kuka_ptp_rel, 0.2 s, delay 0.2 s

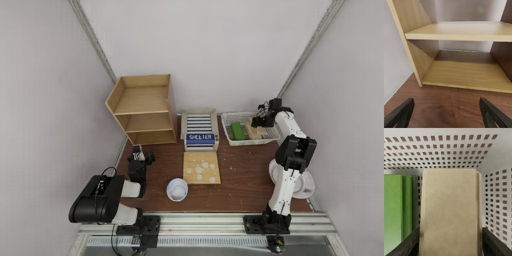R joints -13 133 124 -56 -7 -12, 549 -408 114, 43 2 -90, 2 -100 -2, 70. L joints 0 89 9 70 -12 0, 354 344 111, 96 22 -17, 22 -98 -3, 90. Camera -42 39 795, 64 1 -77, 0 -100 -1

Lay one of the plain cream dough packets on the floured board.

R: PTP_REL {A1 -0.02, A2 0.08, A3 0.37, A4 0.07, A5 0.05, A6 -0.02}
R: GRIP(63.3)
